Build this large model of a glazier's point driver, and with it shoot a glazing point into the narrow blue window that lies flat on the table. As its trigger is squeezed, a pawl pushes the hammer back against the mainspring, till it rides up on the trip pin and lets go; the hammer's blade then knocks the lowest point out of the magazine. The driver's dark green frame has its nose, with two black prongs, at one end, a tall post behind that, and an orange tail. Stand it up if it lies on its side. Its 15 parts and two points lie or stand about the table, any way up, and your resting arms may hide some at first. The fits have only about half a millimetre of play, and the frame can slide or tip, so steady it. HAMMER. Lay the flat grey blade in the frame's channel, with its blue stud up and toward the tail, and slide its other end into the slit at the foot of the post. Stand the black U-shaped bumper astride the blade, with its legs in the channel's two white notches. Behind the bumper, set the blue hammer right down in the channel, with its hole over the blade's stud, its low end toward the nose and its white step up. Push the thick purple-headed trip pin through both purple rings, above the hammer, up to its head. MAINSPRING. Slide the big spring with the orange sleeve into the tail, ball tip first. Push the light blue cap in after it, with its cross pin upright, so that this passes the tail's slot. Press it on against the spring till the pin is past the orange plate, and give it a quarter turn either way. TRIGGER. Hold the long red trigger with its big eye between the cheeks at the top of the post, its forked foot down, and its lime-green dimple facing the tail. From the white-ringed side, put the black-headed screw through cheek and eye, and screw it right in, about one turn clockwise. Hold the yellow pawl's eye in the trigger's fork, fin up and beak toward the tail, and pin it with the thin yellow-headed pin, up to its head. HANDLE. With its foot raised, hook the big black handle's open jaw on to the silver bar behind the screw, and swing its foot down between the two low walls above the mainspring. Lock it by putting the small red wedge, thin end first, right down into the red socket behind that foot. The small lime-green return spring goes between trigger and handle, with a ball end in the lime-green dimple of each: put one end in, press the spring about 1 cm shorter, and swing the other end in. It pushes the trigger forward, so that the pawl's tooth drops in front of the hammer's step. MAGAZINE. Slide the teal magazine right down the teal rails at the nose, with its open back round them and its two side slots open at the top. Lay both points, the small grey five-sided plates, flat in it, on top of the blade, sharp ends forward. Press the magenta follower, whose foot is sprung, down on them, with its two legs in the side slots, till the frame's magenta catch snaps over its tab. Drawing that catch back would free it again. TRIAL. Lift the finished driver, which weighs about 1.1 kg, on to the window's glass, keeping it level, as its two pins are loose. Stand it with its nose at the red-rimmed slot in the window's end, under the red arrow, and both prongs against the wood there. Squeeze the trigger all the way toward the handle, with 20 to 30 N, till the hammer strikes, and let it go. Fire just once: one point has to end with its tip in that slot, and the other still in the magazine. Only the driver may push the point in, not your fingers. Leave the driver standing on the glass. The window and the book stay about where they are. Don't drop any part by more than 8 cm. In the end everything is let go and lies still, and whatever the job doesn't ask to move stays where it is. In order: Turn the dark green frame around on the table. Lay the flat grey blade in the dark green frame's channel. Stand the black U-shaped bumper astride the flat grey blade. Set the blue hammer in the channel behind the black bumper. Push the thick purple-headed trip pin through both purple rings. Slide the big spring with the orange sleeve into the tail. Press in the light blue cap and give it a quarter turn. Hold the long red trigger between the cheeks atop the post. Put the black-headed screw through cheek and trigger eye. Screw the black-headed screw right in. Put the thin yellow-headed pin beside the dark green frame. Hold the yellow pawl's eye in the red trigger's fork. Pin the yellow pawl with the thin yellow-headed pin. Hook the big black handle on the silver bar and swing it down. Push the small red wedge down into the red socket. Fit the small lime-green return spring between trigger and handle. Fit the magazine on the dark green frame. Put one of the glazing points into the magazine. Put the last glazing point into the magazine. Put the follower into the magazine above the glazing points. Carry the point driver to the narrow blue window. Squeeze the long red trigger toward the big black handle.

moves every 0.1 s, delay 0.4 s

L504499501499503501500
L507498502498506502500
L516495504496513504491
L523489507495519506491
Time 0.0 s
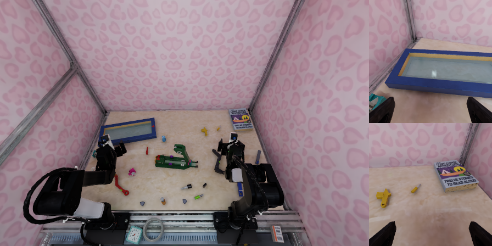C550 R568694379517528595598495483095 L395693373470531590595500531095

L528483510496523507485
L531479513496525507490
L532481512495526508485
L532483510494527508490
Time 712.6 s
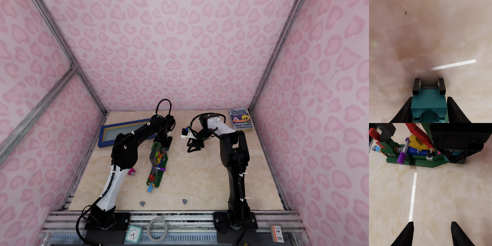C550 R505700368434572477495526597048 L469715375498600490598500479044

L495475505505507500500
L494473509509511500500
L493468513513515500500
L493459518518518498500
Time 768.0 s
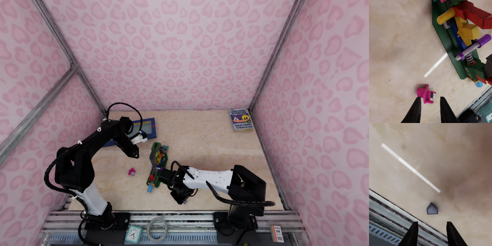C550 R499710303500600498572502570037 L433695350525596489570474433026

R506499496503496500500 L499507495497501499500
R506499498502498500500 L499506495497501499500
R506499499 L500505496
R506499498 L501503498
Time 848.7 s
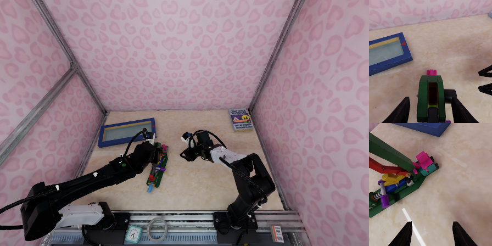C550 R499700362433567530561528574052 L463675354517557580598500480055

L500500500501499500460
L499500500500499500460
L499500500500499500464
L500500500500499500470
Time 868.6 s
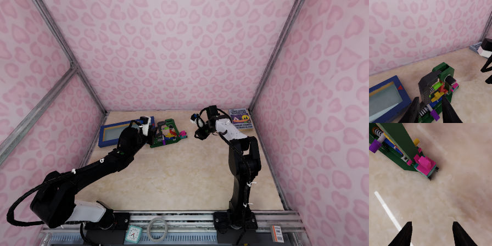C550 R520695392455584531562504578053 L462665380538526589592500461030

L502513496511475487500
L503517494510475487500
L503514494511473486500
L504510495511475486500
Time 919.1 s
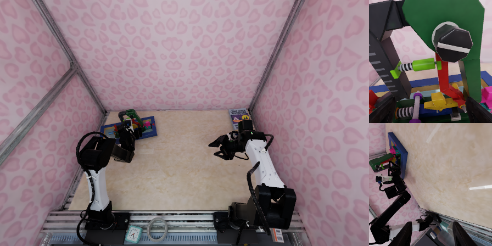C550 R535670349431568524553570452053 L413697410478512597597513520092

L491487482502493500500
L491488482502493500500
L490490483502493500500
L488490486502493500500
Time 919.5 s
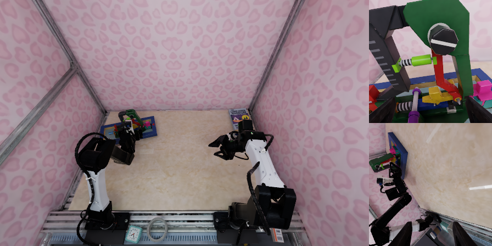C550 R535670349431568524553570452053 L414696407479512597597513519092

L487490488502492500500
L487490489502492500500
L487490489502492500500
L487490489501493500500
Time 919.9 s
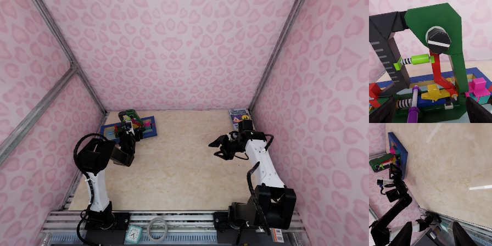C550 R535670349431568524553570452053 L415695405480512597597513519092

L489491491501494500500
L492494494501495500500
L494500497500496500500
L497504498
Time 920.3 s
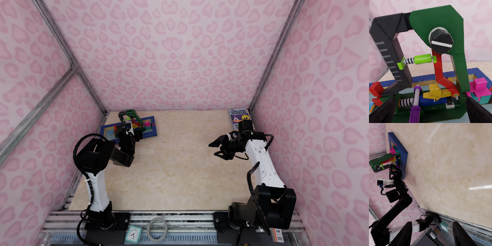C550 R535670349431568524553570452053 L413694404477511597597513521092

L500504499
L501504500
L502503500
L502503500
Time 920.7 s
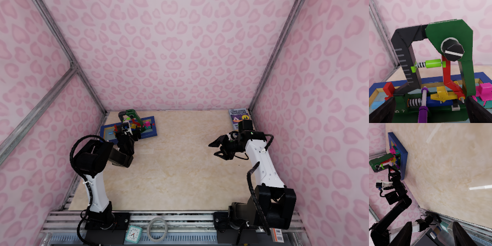C550 R535670349431568524553570452053 L411692403473509596596512526092

L501503500
L501503500
L501503500
L501503500
L501502501
L501502501
L500502501
L500502501
L500502501
L500502500
L500502500
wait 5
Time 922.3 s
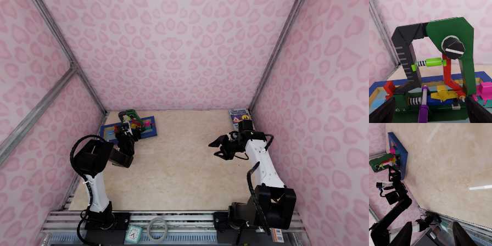C550 R535670349431568524553570452053 L411693402473510596596512526092

L509500501499503501500
L518500501498506503500
L533499501496511506500
L544499502495514508500
L543499502494514510500
L540495503495513510500
L534491504496511509500
L531487505498510508500
L527485505499509507500
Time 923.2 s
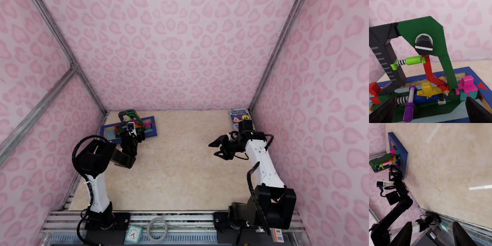C550 R535670349431568524553570452053 L423695402485513598598517513092

L522484504500507506500
L515484504500505505500
L513483504501504504500
L512482504501504504500
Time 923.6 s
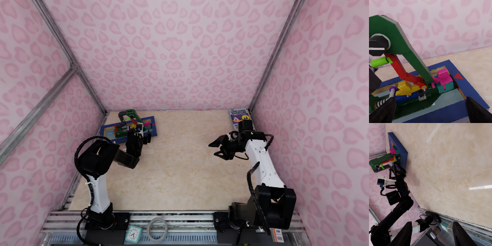C550 R535670349431568524553570452053 L432697402495517598597524501092

L513481504502504503500
L514481504502504503500
L514481504502504503500
L513481504502504503500
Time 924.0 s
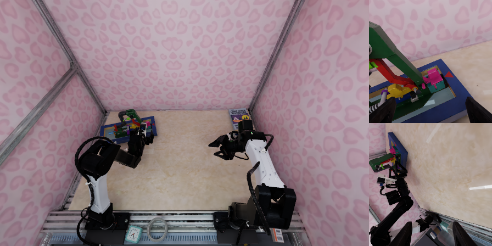C550 R535670349431568524553570452053 L436697402498519598596527496092

L509481503502503503500
L506481503502502502500
L504480504503501501500
L504480504503501501500
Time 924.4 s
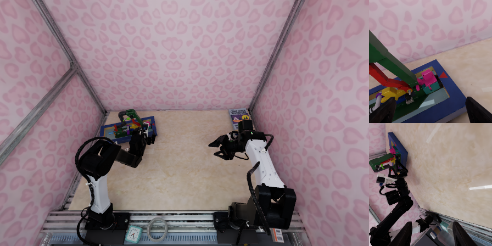C550 R535670349431568524553570452053 L439697402501520598596529493092

L504480504503501501500
L504480504503501501500
L503482503503500501500
L502489501
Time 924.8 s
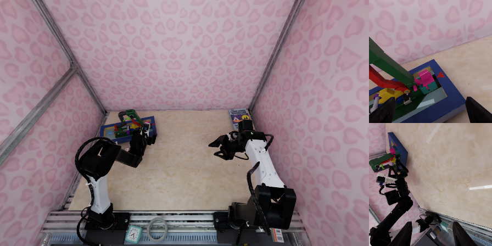C550 R535670349431568524553570452053 L440697402502521598595529492092

hold
L499503500
L498503500
L498501500
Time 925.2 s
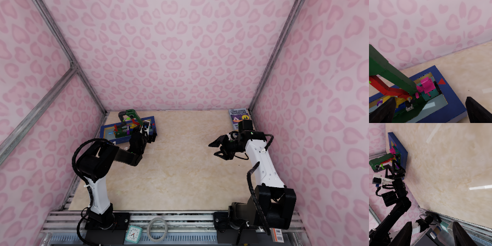C550 R535670349431568524553570452053 L441692403503517598595530492092

hold
hold
hold
hold
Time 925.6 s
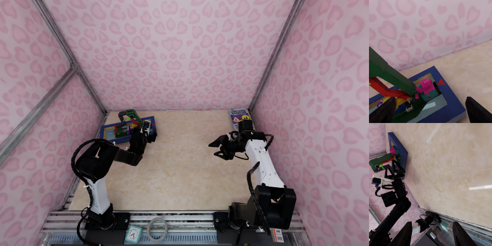C550 R535670349431568524553570452053 L441692403503519598595531491092

hold
hold
hold
hold
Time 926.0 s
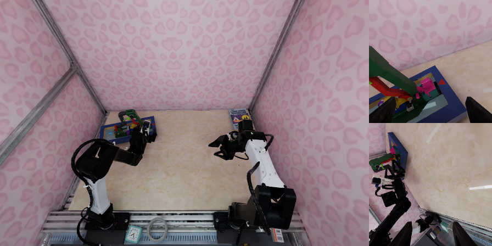C550 R535670349431568524553570452053 L441692403502519598595531492092

hold
hold
hold
hold
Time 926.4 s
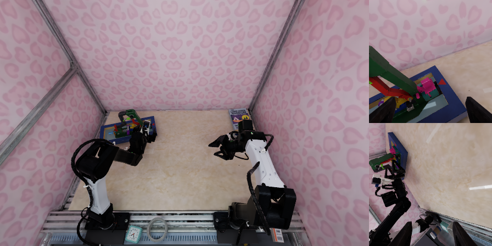C550 R535670349431568524553570452053 L441692403502519598595531492092

hold
hold
hold
hold
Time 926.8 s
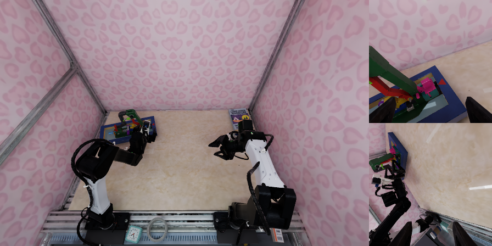C550 R535670349431568524553570452053 L441692403502519598595531492092

done
